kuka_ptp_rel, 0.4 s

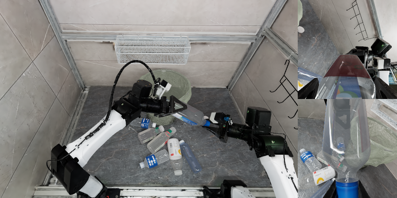R joints -1 50 59 -49 -49 -53, 229 -181 306, 51 75 -41, 86 -41 32, 30. L joints -38 87 85 -21 46 -46, 266 -54 361, 6 -96 -27, -42 -27 87, 89. Camera -115 74 874, 65 -1 -76, 0 -100 1

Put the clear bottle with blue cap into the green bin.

R: PTP_REL {A1 0.08, A2 -0.32, A3 -0.21, A4 0.34, A5 0.20, A6 0.54}
R: GRIP(0.0)
L: PTP_REL {A1 0.00, A2 0.19, A3 0.03, A4 -0.02, A5 -0.06, A6 -0.01}
L: GRIP(85.5)
